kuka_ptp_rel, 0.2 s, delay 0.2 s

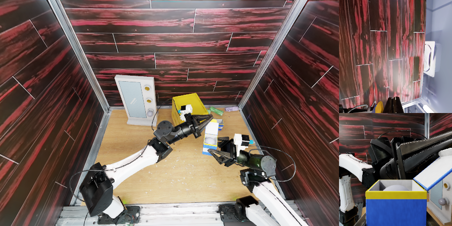R joints 11 45 26 51 -58 31, 193 -118 376, 27 92 27, 96 -27 -6, 49. L joints -50 91 72 42 22 -103, 272 -108 456, 27 -89 36, -3 37 93, 0. Camera -76 60 882, 66 -2 -75, -2 -100 1

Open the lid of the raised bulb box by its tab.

R: PTP_REL {A1 0.25, A2 -0.49, A3 -0.12, A4 -0.92, A5 0.13, A6 -0.21}
R: GRIP(46.6)
L: PTP_REL {A1 0.08, A2 -0.15, A3 -0.14, A4 0.29, A5 -0.13, A6 -0.05}
